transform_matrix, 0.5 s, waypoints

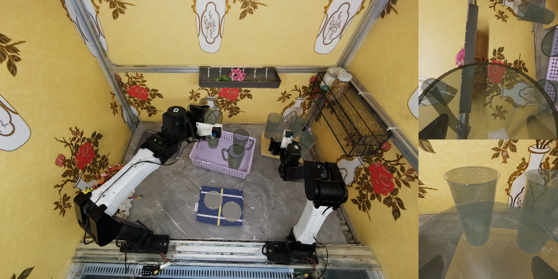R 511 -329 124, 98 -4 -21, -5 -100 0, 89. L 395 59 389, 80 -55 -24, -31 -3 -95, 79. Camera -120 16 883, 63 4 -78, 6 -100 -1
right matrix: 0.205 -0.045 0.978 0.511 -0.012 -0.999 -0.044 -0.329 0.979 -0.003 -0.205 0.124; gripper: 0.089
left matrix: -0.513 -0.306 0.802 0.395 -0.837 -0.031 -0.547 0.059 0.192 -0.952 -0.240 0.389; gripper: 0.079

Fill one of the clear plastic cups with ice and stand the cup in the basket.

right matrix: 0.210 -0.033 0.977 0.515 -0.013 -0.999 -0.031 -0.330 0.978 -0.006 -0.210 0.125; gripper: 0.090
left matrix: -0.513 -0.305 0.803 0.395 -0.837 -0.032 -0.547 0.059 0.192 -0.952 -0.238 0.389; gripper: 0.067
